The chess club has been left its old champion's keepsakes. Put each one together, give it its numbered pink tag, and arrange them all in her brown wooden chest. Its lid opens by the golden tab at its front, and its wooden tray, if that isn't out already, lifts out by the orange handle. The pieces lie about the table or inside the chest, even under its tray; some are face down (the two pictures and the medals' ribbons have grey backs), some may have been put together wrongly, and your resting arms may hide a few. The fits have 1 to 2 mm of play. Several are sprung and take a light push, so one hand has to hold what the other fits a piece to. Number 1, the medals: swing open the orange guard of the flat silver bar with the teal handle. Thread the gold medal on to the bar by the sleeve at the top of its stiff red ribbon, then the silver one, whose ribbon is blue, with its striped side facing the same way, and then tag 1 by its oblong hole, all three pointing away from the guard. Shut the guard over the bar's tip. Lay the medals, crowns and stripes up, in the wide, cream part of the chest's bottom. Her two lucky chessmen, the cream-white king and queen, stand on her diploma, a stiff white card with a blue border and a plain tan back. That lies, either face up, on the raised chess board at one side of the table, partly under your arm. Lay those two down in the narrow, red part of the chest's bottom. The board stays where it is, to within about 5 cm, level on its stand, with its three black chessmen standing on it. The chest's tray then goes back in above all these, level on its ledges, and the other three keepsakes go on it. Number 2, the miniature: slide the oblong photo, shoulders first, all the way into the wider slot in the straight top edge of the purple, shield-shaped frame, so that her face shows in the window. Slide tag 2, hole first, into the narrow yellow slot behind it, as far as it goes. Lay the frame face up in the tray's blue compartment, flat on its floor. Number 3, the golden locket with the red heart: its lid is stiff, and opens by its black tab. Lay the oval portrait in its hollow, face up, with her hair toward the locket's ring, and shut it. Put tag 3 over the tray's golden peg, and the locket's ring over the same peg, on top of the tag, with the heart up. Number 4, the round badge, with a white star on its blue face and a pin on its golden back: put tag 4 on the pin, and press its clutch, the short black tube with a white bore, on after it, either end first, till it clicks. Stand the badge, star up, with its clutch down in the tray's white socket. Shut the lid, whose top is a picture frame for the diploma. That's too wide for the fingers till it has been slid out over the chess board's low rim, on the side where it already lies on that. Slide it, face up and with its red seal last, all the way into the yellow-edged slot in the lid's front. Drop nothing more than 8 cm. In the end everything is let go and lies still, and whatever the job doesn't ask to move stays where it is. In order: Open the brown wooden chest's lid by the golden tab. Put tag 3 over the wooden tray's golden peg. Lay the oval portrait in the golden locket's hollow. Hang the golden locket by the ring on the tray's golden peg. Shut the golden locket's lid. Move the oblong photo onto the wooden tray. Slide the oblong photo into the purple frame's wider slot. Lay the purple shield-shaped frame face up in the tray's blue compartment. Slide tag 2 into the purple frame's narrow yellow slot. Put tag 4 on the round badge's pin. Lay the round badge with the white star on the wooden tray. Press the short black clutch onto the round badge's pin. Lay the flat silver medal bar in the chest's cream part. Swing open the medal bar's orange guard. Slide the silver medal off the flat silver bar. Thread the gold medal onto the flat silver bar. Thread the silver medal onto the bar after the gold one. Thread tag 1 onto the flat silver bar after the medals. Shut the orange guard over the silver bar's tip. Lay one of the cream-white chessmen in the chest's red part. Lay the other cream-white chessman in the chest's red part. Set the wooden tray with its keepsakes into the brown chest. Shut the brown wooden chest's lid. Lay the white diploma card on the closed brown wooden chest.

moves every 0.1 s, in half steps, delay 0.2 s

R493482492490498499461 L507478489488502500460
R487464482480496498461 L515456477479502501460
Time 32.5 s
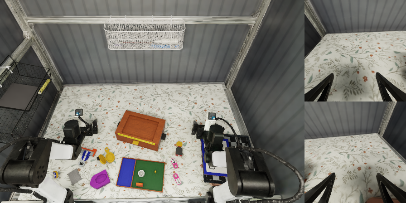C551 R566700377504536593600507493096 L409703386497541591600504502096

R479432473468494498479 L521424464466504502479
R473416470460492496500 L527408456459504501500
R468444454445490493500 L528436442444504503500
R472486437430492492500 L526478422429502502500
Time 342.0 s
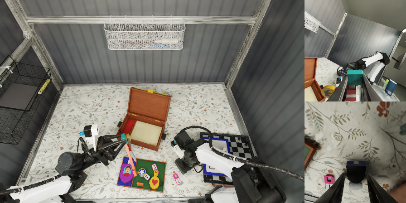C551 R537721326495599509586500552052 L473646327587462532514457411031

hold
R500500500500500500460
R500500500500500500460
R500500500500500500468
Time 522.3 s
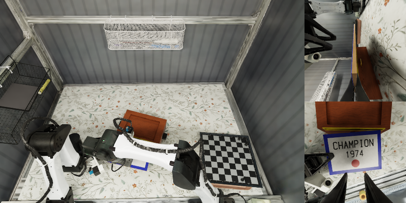C551 R470688327513594533595498468040 L456702341600503506497600501004

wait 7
L503500505
L507500512
L506500518
L505500520500496500500
L503502517
L503502512
L503504510
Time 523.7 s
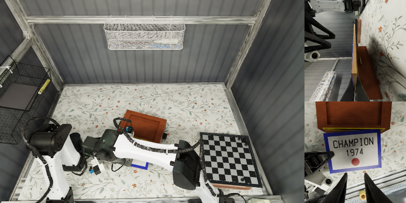C551 R470688327512594533595499468040 L456702343600503507497600500004

L503504510
L503504510
L506506510
L506506510
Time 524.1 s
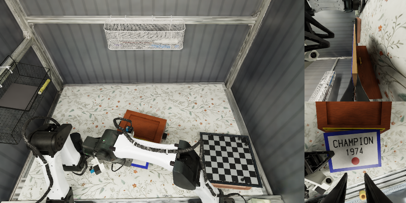C551 R470688327512594533595499468040 L456702343600503507497600501004

L507508512499500498500
L505506513
L505506513499502498500
L505506513498504497500
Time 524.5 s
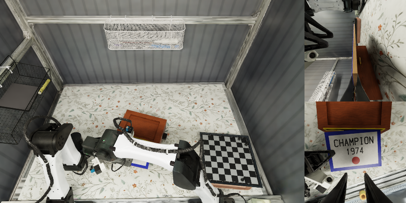C551 R470688327512594533595499468040 L457703344600503506497600501004

L506504515496504498500
L505504516496506498500
L505504516496506498500
L505502516496506498500
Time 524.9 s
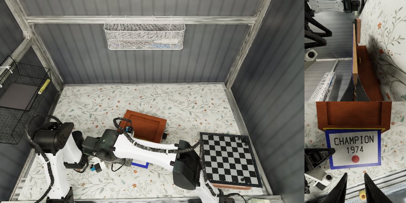C551 R470688327512594533595499468040 L457703345600502503498600502004

L505502516496506498500
L504502519496506498500
L503502521496506498500
L502502515
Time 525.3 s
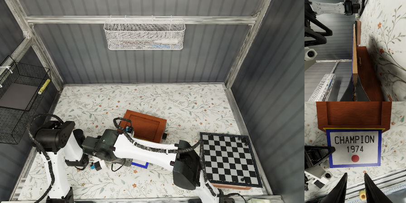C551 R470688327512594533595499468040 L457703347600502499498600502004

L502502511
L501502506
L501502506
L501502506
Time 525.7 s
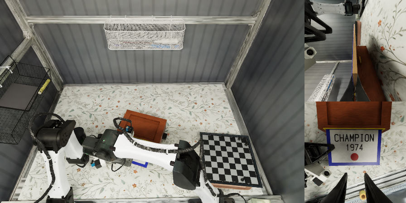C551 R470688327512594533595499468040 L458703348600501497499600501004

L501502506
L501502506
L500502504
hold
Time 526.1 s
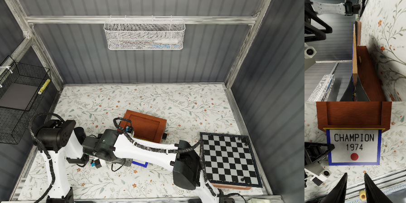C551 R470688327512594533595499468040 L458703348600501497499600501004

hold
hold
L502502508
L504502514
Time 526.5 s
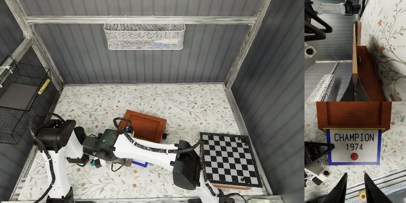C551 R470688327512594533595499468040 L458703348600501497499600500004

L506500522
L509500523
L505502516
L505502516
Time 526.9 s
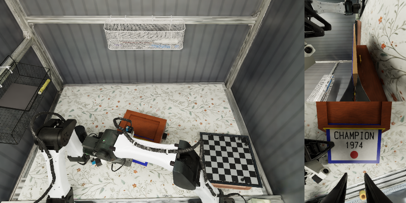C551 R470688327512594533595499468040 L458703351600501496499600501004

L505502516
L506502518
L507502519
L505502520
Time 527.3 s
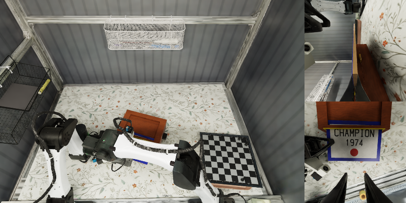C551 R470688327512594533595499468040 L459703353600501495499600501004

L505502520
L504502514
L502502511
L502502508
